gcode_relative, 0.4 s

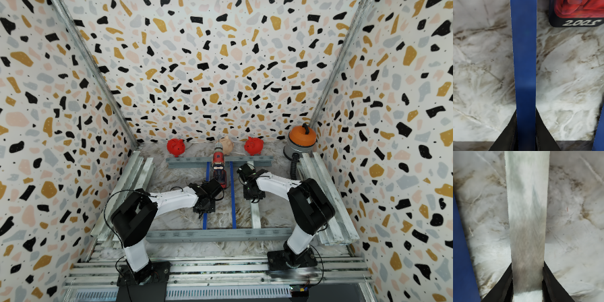R 290 -194 47, 24 -12 -96, -10 -99 10, 36. L 252 52 30, 25 -2 -97, -7 -100 0, 16. Camera -144 -22 891, 67 -5 -74, -9 -100 -1

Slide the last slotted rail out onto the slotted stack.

T1 G91 G1 X8.7 Y-56.9 Z5.8 A2.0 B-2.8 C0.8 S0.0
T2 G91 G1 X3.2 Y-7.8 Z4.1 A-1.6 B-0.5 C-0.1 S0.0
